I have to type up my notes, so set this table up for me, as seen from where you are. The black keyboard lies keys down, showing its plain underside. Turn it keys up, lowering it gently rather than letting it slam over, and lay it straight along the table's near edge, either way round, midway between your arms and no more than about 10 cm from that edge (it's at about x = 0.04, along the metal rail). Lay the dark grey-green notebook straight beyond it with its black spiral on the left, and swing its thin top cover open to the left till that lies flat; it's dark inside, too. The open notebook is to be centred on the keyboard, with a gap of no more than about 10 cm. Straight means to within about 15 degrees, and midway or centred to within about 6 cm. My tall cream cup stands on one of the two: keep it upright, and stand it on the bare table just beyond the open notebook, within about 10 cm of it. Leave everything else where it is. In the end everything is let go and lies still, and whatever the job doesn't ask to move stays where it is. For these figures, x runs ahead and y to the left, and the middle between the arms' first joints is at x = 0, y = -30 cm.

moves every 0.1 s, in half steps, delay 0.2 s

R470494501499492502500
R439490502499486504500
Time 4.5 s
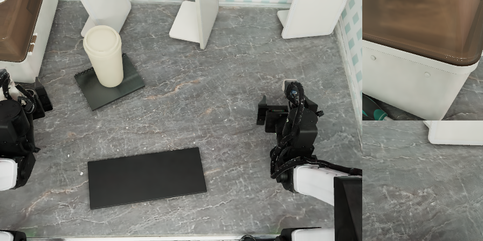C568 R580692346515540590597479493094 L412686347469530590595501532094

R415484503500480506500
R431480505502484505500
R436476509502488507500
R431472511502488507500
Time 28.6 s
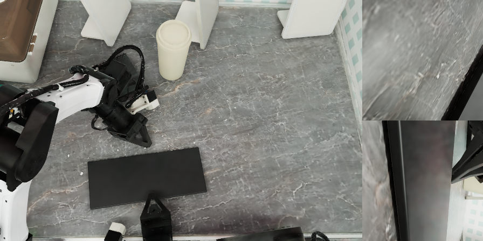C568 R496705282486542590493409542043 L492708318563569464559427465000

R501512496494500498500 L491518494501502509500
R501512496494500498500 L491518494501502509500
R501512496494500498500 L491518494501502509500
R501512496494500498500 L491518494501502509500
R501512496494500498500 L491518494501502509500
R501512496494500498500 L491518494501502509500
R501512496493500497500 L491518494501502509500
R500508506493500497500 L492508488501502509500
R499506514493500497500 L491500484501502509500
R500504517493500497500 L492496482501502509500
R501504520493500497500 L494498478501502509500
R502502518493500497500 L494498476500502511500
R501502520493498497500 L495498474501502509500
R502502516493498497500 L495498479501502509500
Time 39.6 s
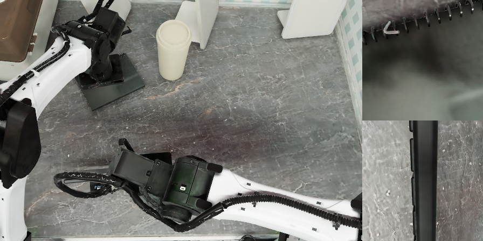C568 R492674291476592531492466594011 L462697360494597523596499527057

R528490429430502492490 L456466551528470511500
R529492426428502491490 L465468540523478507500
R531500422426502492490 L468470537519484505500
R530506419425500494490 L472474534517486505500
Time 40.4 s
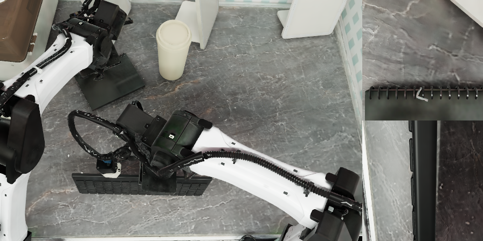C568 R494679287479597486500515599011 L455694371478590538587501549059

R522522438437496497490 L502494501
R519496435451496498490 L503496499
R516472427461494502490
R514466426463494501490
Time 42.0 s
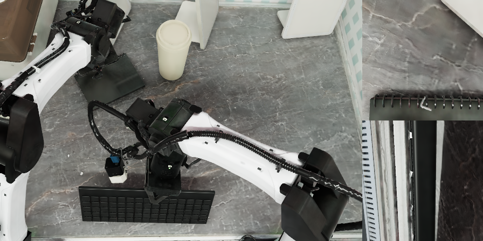C568 R497684279479586453499548588011 L453693372476589539586501551059

R499506504
R499506504
R499504504
R499504504
R499504504
R499504504
R499504504
R499516504
R499526504
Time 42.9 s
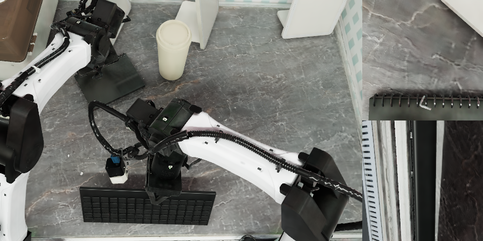C568 R497684278480586452499548587011 L453693372477589539586500551059

R499534502
R499538502
R499532502
R497524503
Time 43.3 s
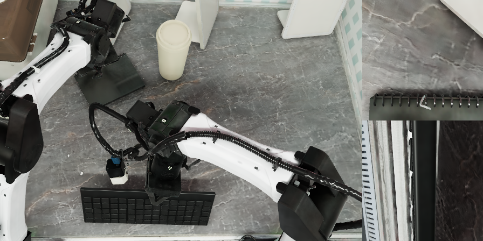C568 R497687278480586452500549587011 L453693372477589539586500551059

R497516503
R497512503
R501492513502498501515
R503472525500498500515
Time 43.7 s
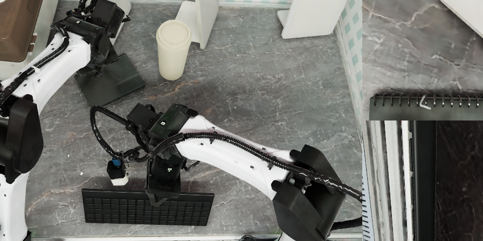C568 R497690278480586452500549587011 L453693372477589539586500551059

R503480531500500504529
R506502535500502506518
R512536529497502507525
R511552526496502509517
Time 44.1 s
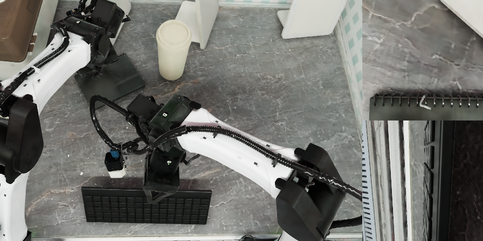C568 R496686282476585453499549587036 L453693372477589539586500551059

R508568529496502509510
R505576530496502509500
R506578524498500506500
R504574517
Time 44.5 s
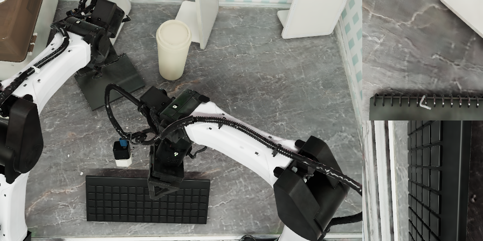C568 R496690287468582452500550586058 L453693372477589539586500551059

R504552506
R503544503500494500500
R503540503500494500500
R505536510
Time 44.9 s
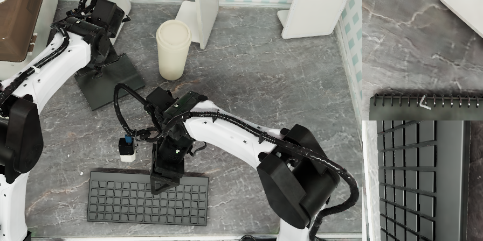C568 R497699291466581452501551586059 L453693372477589539586500551059

R507532516
R506528522503494497500
R506520528505496498500
R506516528507496498500
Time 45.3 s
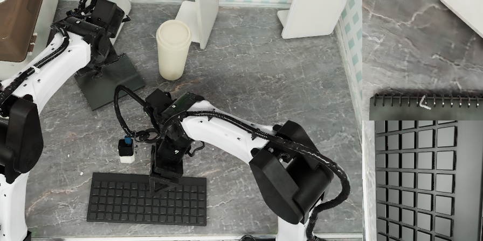C568 R496702291465579450500554584059 L453693372477589539586500551059

R509514525506496496500
R510516523504496495500
R510516523505496493500
R512518520505496493500
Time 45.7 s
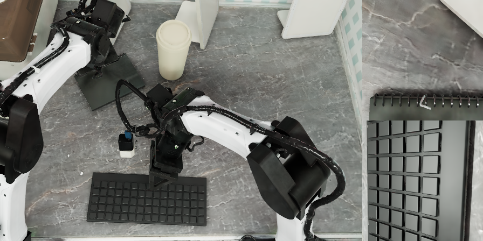C568 R495702294464579451499553585059 L453693372477589539586500551059

R514518514503494493500
R513518510503494493500
R514520508503496493500
R515518506505496493500
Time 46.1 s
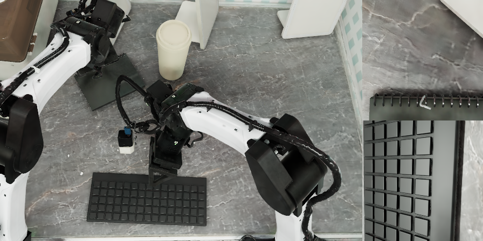C568 R495701296464579451499553585059 L453693372477589539586500551059

R514518508505496493500
R513518505505496493500
R513516505503498493500
R509512504504498495500
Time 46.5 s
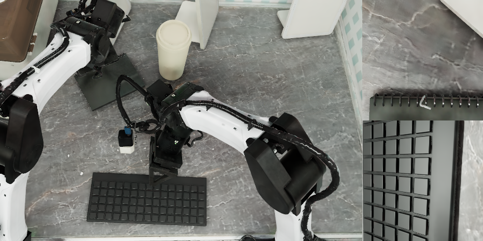C568 R495702296464579450498553585059 L453693372477589539586500551059

R507506503
R504504501
hold
hold
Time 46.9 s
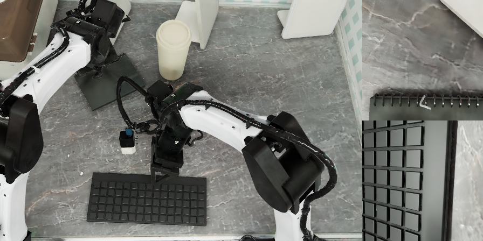C568 R497703297466581451498551586059 L453693372477589539586500551059

hold
R501472503 L495516513498500499500
R501442509 L490532526494500498500
R502418518500508496500 L485548537493500497500
R501400524500514494500 L482564545491500496500
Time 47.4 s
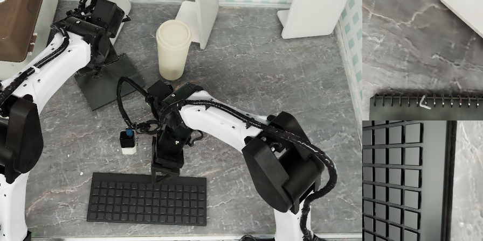C568 R497703297467581451499552586059 L453693372477589539586500550059

R518422526495536479506 L485578537486500497500
R534446524491558464506 L489578534487502495500
R543464528490576455508 L497564525491502496500
R541472533491586451505 L499556513494502498500
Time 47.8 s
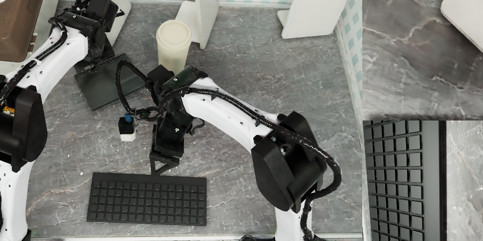C568 R498694301467582453508552585063 L450699378478591537586500551059

R539474537492592454507 L503550508
R539476537494594455505 L503552508
R539480537495598457507 L501552503
R539482537497598458505 L500550500494500500500
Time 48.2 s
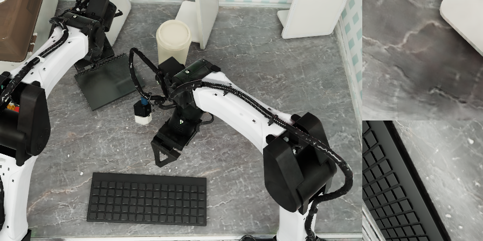C568 R504692306470587460551549570072 L450702380480591536586499551059

R538482539498600461507 L506544491494500500500
R536482544501600464505 L511540483
R536482546502602467507 L515538474492498499500
R536482546504604467505 L514528469493496497500
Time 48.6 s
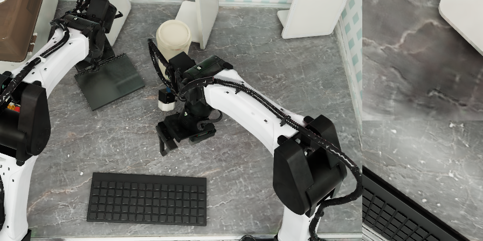C568 R511692310475592469586536537081 L450704380480591536586499551059

R536482546505604470507 L524514466493492495500
R536482546509604471505 L528508457492490493500
R524482537510578480500 L529506447488488491500
R513480527511550489500 L529508443487488490500
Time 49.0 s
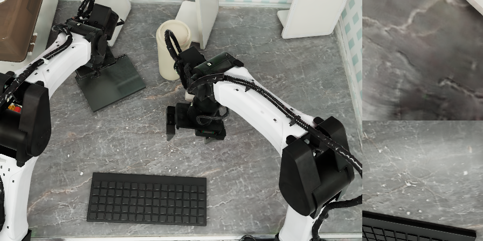C568 R516692316479595478598519492090 L451708377479592533585501552059

R503480519510526495500 L529508443485486490500
R499480514509516499500 L527510442485486490500
R499480513510510502500 L528510440485484490500
R497480512510508502500 L529510438483484489500
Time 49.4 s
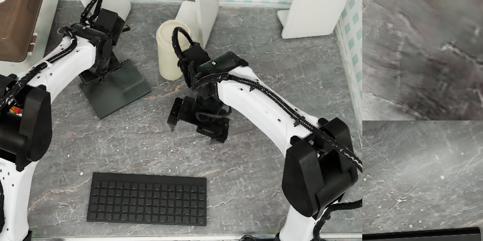C568 R518692318482597483594512470091 L454707371481594529583499556059

R498482510510504502500 L531510439483484489500
R499488508506502500500 L531510439483484489500
R499496504 L531510439483484489500
L531508439482484491500
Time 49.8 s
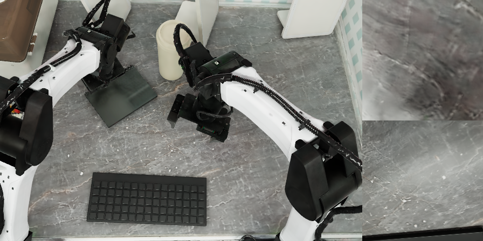C568 R518690319481597487593513466091 L458708365484596523579499561059

L531508439482484491500
L531506439485484490500
L531506439485484490500
L532506440485484490500
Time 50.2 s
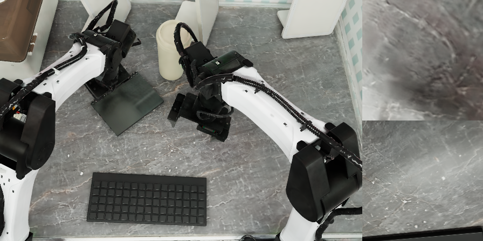C568 R518690319482598488593513466091 L462708358486598517575499566059

L533506444485484490500
L534506442483484489500
L534506442485484490500
L534506442485484490500
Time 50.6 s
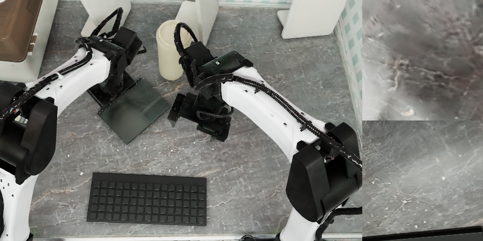C568 R518690319482598488593513466091 L466708352490599512571499570059

L534504442487484490500
L535504445488484493500
L525504458489488496500
L514504471493490497500
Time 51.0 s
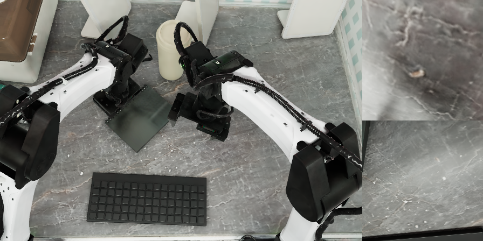C568 R518689320481598488593514466091 L471709346494600507567499574059

L504504478492492499500
L500504483494494500500
L501502486494496500500
L501502486494496500500
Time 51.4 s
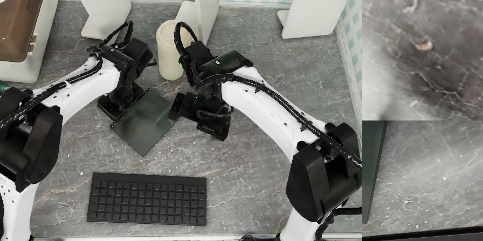C568 R518689320481598488593514466091 L473709343495600506564499576059

L501502486494498500500
L500502489
L501502492
L500502494
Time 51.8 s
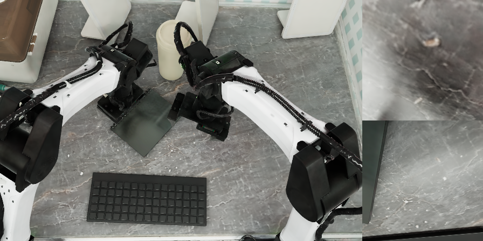C568 R518689320481598488593514466091 L474709342495600504563500578059

hold
hold
hold
hold
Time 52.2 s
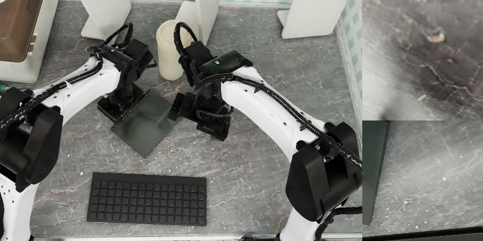C568 R518689320481598488593513466091 L474709341495600503563501578059

hold
R487500501 L487492510
R475502503 L477484521
R464502503 L473456524501502498500
R460502499 L474428528500506496500
R460502499 L484436530493528480489
R462502498 L495454524483550466489
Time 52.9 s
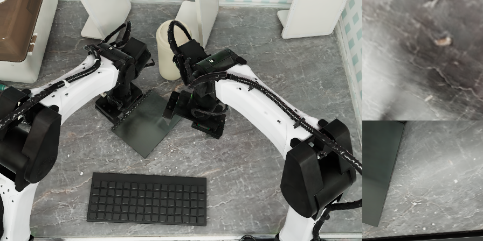C568 R515690321481598488594514468091 L472707342495600501564502577059

R465502497496506500500 L501478513478568453484
R463502496496506500500 L508494507477576444490
R462502498496504500500 L514514503484580436484
R461502495496504499500 L517522500489582431489
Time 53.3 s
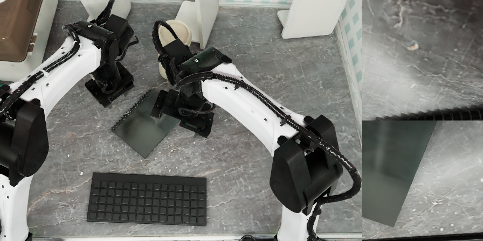C568 R508690322481597489594515468091 L470698346511599495577494563042

R461504495494504498500 L521518502502578423485
R462504493494504498500 L524512510511574418490
R464504494494504498500 L525508514523568414485
R465504495494504498500 L525510514531562411490
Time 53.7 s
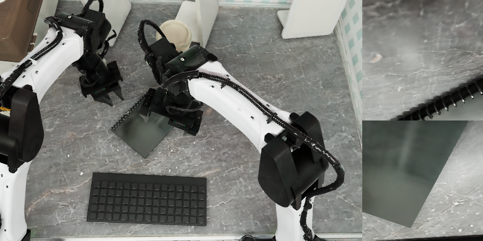C568 R501690323480597489594515468091 L471699346538591481589470534022

R464502494494504498500 L525510514542554411484
R464502494494504498500 L524510516549548410489
R478504491494504498500 L523510518540534432500
R492504488494504498500 L520506521529520453500
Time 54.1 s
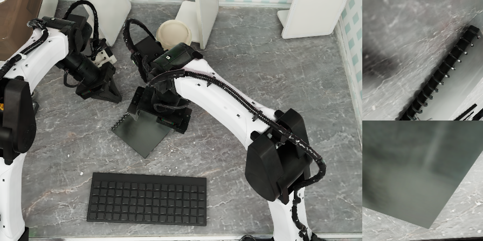C568 R495691324480597489594515468091 L472699346564573476576435504000

R501502487494504498500 L514506519517510472500
R502502490494504498500 L507508514511506483500
R501502492496504499500 L506512511507502488500
R501502492 L505514510504502489500
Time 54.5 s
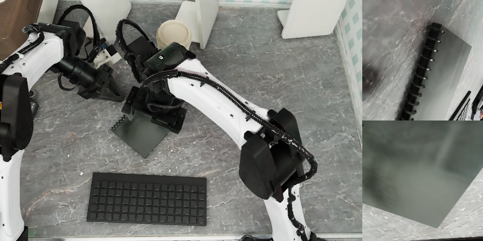C568 R493691324481597488594515468091 L474698346575562477561422488000

R500502494 L503514510501500492500
R500502494 L500512506
R500502494 L497504507
R500502494 L497494507
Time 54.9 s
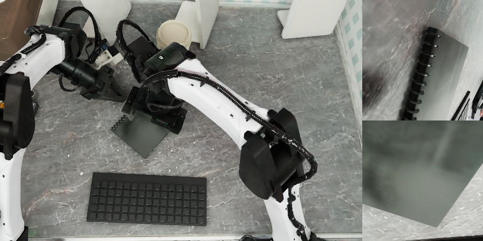C568 R493691324481597488593514466091 L475700347577559476557419486000

R500502494 L498494506
R501502496 L500494504
L501494503
L501494503
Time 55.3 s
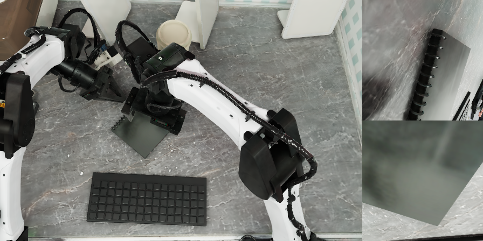C568 R493691323481597487593514466091 L474701347578558477556419486000

hold
hold
hold
hold
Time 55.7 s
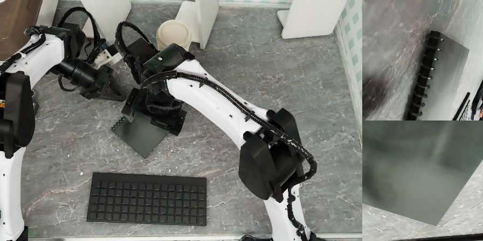C568 R493691323481597487593513466091 L474700348578558477556419486000

hold
R501520498 L500512494
R501540496 L502524490
R499556497 L503534486
R490552505504498506500 L503538482
R482532512508500507500 L503528488
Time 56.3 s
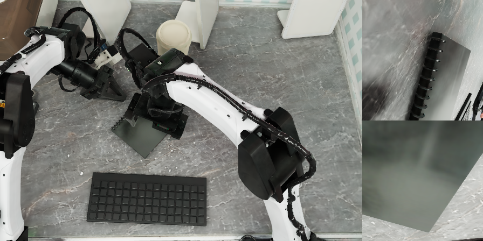C568 R495696321484597484593510466091 L474702348578558478556419485000

R481528514508500507500 L501522492
R482530512506500507500 L501516496
R486534507505500504500 L500516494
R489532506 L501516492
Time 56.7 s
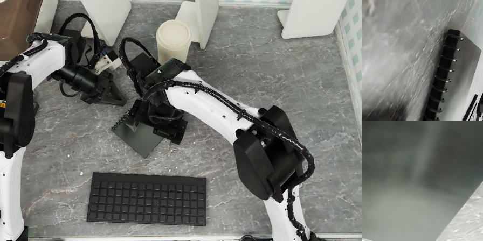C568 R494702321483597485593511466091 L474705347578558478556419486000

R489530506 L499520491
R490528509 L500522489
R493528508 L500524489
R493530508 L501528487
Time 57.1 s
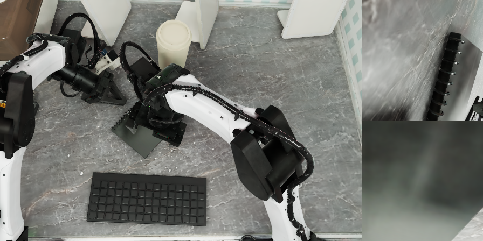C568 R494705320482597486593512466091 L474705347578558479556419484000

R493530506 L501530487
R493530506 L501530487493500502500
R493524506 L501528487493500502500
R493518506 L499526487493500502500
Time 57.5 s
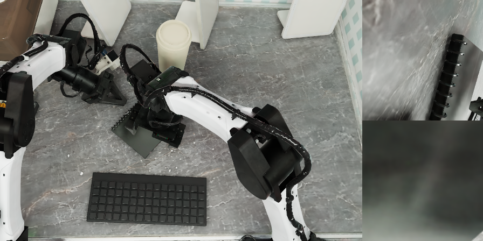C568 R494708321482597486593513466091 L474706347579558480556419484000

R493514506 L499524487493500502500
R494512504 L499524487493500502500
R496512505 L499524487493500502500
R497512503 L501520487493500502500
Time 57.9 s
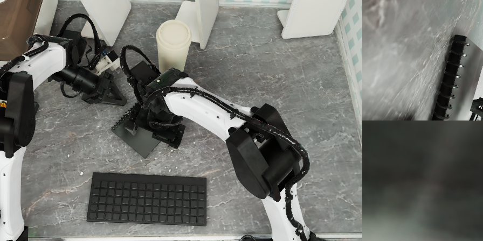C568 R493709321482597486593513466091 L474707347579558480556419484000

R497510503 L501514492
R497510503 L500512494
R497510503 L500512496
R497510503 L498510495
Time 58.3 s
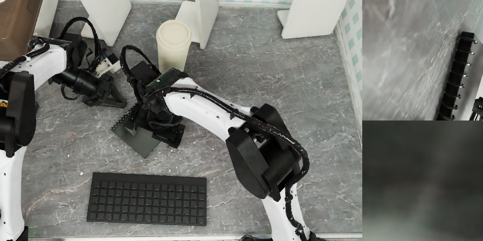C568 R493709321481597486593513466091 L474708346579557479555418486000

R497510503 L498510495
R497510503 L497510497
R497510501 L497510497
R497510501 L497510497
R497510501 L497510497
R497510501 L497510497
R497510501 L497508497
R497510501 L497508497
R497510501 L499508497
R497510501 L497508497
R497510501 L497508497
R497510501 L497508497
R498510499 L497508497
R497510501 L499508497
R497510501 L499508497
R491506505 L504504491
R487502512 L510500487
R483500515 L513496484
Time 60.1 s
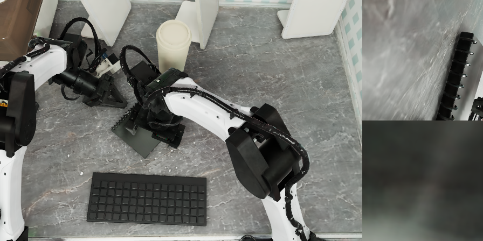C568 R493709321482597486593513466091 L475708346580557479555418486000

R484500513 L513494484
R487498512 L516494482503502508500
R487500512 L517496483503502508500
R490500509 L511496489506502507500
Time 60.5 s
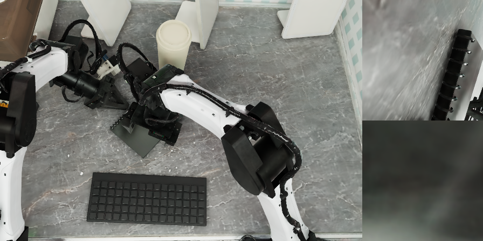C568 R491709322481597485593513465091 L476708345581555478553416488000

R493500508 L509496493504502506500
R494500509 L513494490504504506500
R494500509 L513494490504504506500
R495500507 L513496490504504506500
